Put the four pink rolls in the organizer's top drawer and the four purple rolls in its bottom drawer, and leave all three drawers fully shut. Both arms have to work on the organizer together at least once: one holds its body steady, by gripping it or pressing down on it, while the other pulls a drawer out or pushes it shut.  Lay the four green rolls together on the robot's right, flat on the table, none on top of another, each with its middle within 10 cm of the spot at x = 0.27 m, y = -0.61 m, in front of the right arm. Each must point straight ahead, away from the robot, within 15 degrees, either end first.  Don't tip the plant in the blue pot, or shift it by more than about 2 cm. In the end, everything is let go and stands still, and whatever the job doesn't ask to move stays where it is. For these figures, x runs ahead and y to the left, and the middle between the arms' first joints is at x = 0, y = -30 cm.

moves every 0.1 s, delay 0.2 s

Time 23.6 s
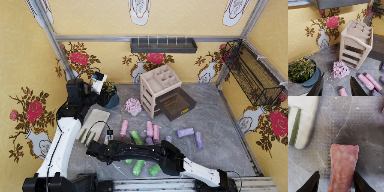C549 R451716329474588539596526506036 L462635378551535579584500446045

R502504499499500499470
R502504499499500499470
R502504499499500499470
R502504499
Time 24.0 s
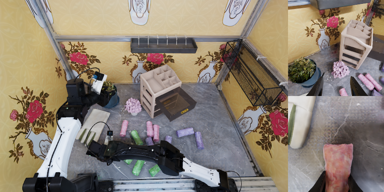C549 R451716329473588539596527506030 L462635378551535579584500446045

R502503499
R502503499
R502503499
R502503499
R502503499
R502503499
R502503499
R502503499
R502503499
R502503499
R502503499
R502503499
R507486494
R512469490
R523444491
R532420495
R536399506501500503490
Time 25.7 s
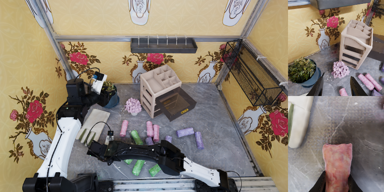C549 R455716328477590537597523506030 L462635378551535579584500446045

R533382519503500509490
R537381530504500510490
R544390536504500508490
R553406538505499504490
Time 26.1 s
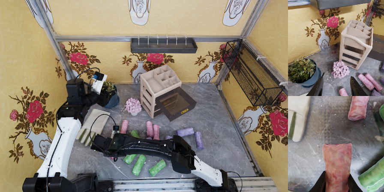C549 R465696328479591535598520505030 L462635378551535579584500446045

R558416536505497502490
R563422536506495501490
R568426538506494501490
R570431540507493501490
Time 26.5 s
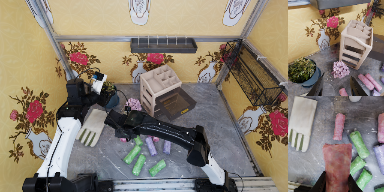C549 R482674342479591536598521503030 L462635378551535579584500446045

R570434540508492501490
R572442537508490499490
R574448535509488498490
R578463530510483491490
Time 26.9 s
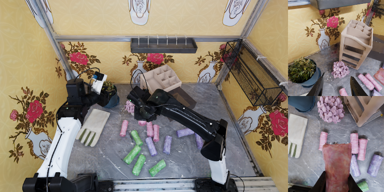C549 R504660357482591536598517505029 L462635378551535579584500446045

R580474527511478485490
R577482529513474480490
R573485536514471478490
R565482546516470477490
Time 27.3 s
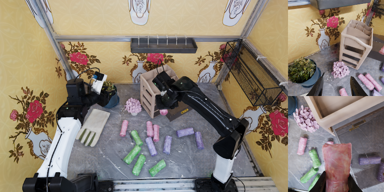C549 R535657369492593535598502518029 L462635378551535579584500446045

R557477556519469476490
R540473551519473480490
R526475544517478483490
R511476531515485490490
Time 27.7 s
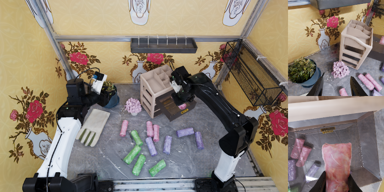C549 R554659380502593538590482539029 L462635378551535579584500446045

R502472523514490495490
R499469517514495499490
R499469514513497501490
R498469513513499501490
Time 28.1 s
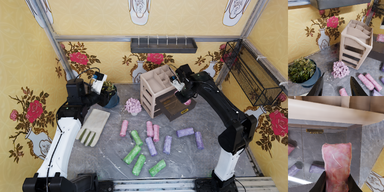C549 R559661387507591541580471552029 L462635378551535579584500446045

R498470513513499502490
R498472511511500502490
R500479507508501502490
R500485502505501501490
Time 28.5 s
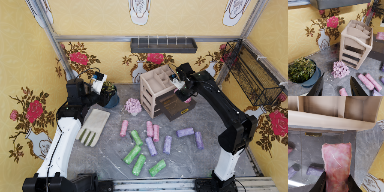C549 R559657390506588547579467552029 L462635378551535579584500446045

R501491499503500501490
R501495497
R501497498
R500501498
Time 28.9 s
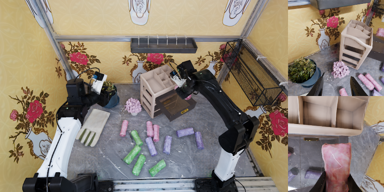C549 R559653391506586551580465550029 L462635378551535579584500446045

R500505499
R500505499
R500506499
R499505499
R499505499
R499503500
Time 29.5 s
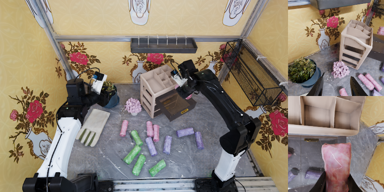C549 R559652390505586552580465549029 L462635378551535579584500446045

R500503500
R499503500
R499503500
R499512501
R499521502
R499529503
R499526505
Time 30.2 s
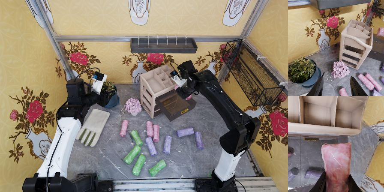C549 R559657390506587549579466550029 L462635378551535579584500446045

R499521508505500503490
R498517510506500503490
R501511511507500503490
R504506513507500503490
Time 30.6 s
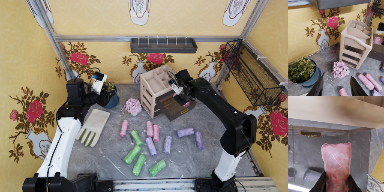C549 R560669389508589546578467552029 L462635378551535579584500446045

R504498511506501503490
R503495508505501502490
R501495505503501502490
R501495505503500502490
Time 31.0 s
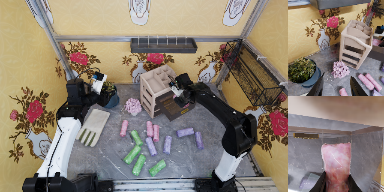C549 R560673391506587548579466551029 L462635378551535579584500446045

R501495505503500502516
R501495504503501502516
R501495504503501501514
R500495503
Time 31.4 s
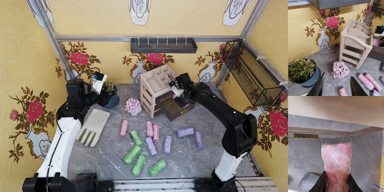C549 R560673392506587549579466552037 L462635378551535579584500446045

R501496501
R502498498
R502481492
R501465487
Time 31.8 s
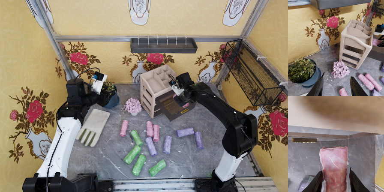C549 R560672393505586552579466550043 L462635378551535579584500446045

R486448480499505502518
R472438473501508505518
R447452466500515509509
R432476461497521511500
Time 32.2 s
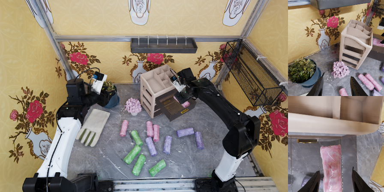C549 R559661392504584554582466547056 L462635378551535579584500446045

R425502463495527513500
R425520467494531512500
R430536471495531512500
R432540474499530514500
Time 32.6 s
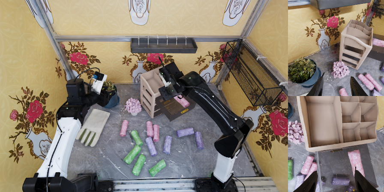C549 R533646381496581559592480534061 L462635378551535579584500446045

R437548476501529514500
R435550480504528515500
R434558485506525515500
R434563487507523515500
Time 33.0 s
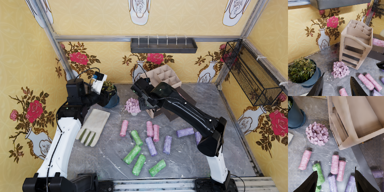C549 R508657371497582557599495512061 L462635378551535579584500446045

R441570489506518511500
R448579491505513507500
R456583493504509503500
R462583493503507501500
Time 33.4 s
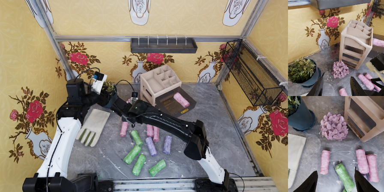C549 R485678363495580560599511493061 L462635378551535579584500446045

R471564495503505500500
R480548496503504499500
R489525498504503499500
R493510501504502499500
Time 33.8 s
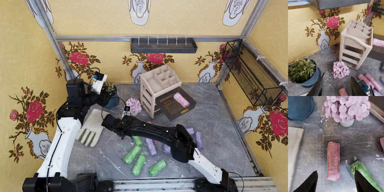C549 R475700361497580560598513488061 L462635378551535579584500446045

R497506501504501498500
R498507500503501496500
R501510499503500495500
R501511498502500495500
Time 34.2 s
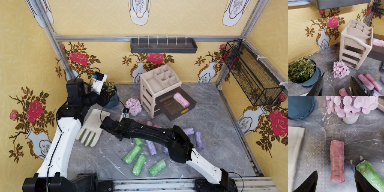C549 R473700361495579561598516487061 L462635378551535579584500446045

R504514497501500494500
R503513497500500495500
R503509498500500496500
R503502499
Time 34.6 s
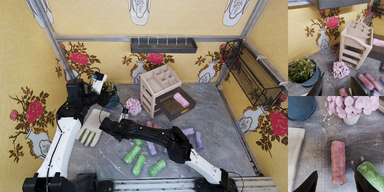C549 R473701361496578563598515487061 L462635378551535579584500446045

R501496500
R500495500
R500496500
R499496500
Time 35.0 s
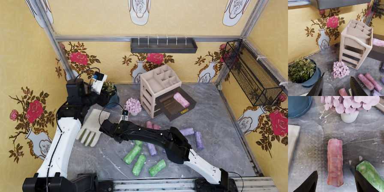C549 R474703361499578563598512487061 L462635378551535579584500446045

R499496500
R499496500
R499496500
R499496500
R499496500
R497508506
R495520511500498501500
R494529516
R494539518
R499547518498499498500
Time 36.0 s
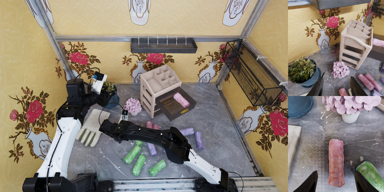C549 R473703362497577564598514488061 L462635378551535579584500446045

R502549517497499497500
R502537512497499498500
R500526507498498499500
R500521503497498499500
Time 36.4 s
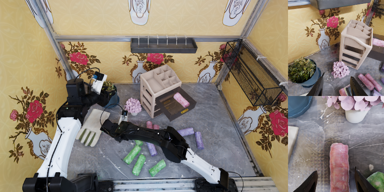C549 R472712367497576565598514488061 L462635378551535579584500446045

R501521502497498498500
R502522501497499498500
R503522501497499498500
R503521501497499498460
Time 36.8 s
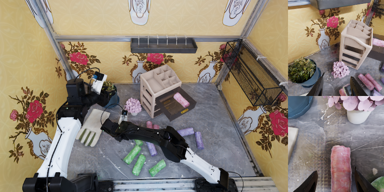C549 R471712367496576565598515488061 L462635378551535579584500446045

R504516501497499498460
R502508501498500499460
R502506499499500499472
R502506499499500499472
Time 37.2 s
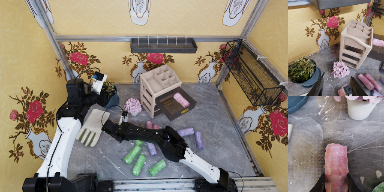C549 R471715368496577564598514489028 L462635378551535579584500446045

R502505499499500498472
R502505498
R502504498
R502504499
R502504499
R502503498
R502503498
R502503498
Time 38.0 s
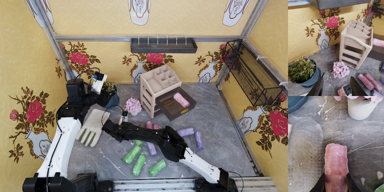C549 R471716368496577564598514489028 L462635378551535579584500446045

R502503499
R502503499
R501503499
R501503499
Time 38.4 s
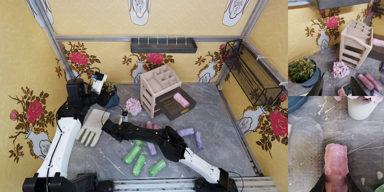C549 R471716368496577563598514489028 L462635378551535579584500446045

R501503499
R501502499
R501502499
R501502499
R501502499
R501502499
R501502499
R502487490
R503471481
R509455468499498499490
R515439456498496498490
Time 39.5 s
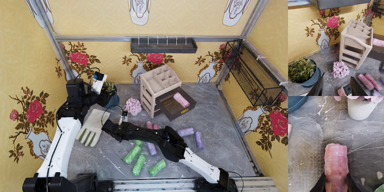C549 R471716368497577564598513489028 L462635378551535579584500446045

R519436447497490498490
R517432448498486501490
R518427451499482503490
R516424453500480505490
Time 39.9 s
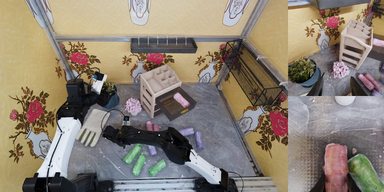C549 R481713354504582556600498495028 L462635378551535579584500446045

R514414454500476504490
R513406454500473503490
R505391468503474504490
R502381481506476504490
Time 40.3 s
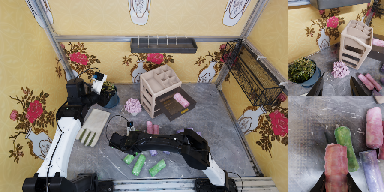C549 R491701337500587550598491515028 L462635378551535579584500446045

R499377495508478505490
R499376501509479505490
R521387515508482504490
R540401528508484503490
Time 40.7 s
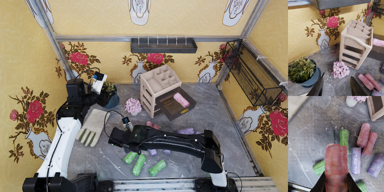C549 R491675331490587548592489538028 L462635378551535579584500446045

R562435545506490502490
R571452556506494504490
R571462557507495508490
R560464557509494512490
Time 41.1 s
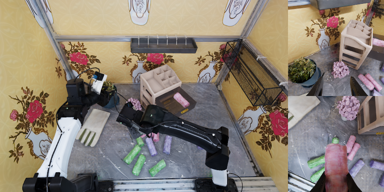C549 R502658341489588547586485549028 L462635378551535579584500446045

R552465558511493514490
R548464561512492514490
R547464562514492513490
R547463562515492512490
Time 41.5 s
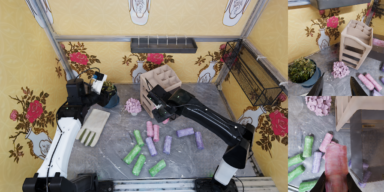C549 R531661362491591541587486548028 L462635378551535579584500446045

R544463557517493510490
R540461553518495509490
R523461540518495507490
R509462530517495506490
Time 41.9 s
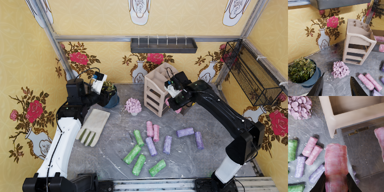C549 R546662376485591539586493550028 L462635378551535579584500446045

R498462522517496505490
R496459519518497505490
R497456519519499506490
R497455518518500506490
